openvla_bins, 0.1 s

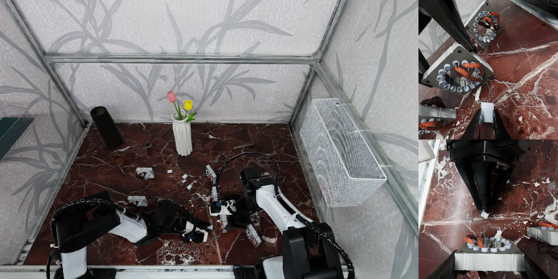R 61 290 790, -54 60 59, -14 -76 64, 67. L -10 333 815, 89 21 40, -19 98 -10, 14. Camera 867, 1 -64 -76

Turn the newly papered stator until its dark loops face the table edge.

128 128 128 128 128 128 155 128 128 128 128 128 128 34
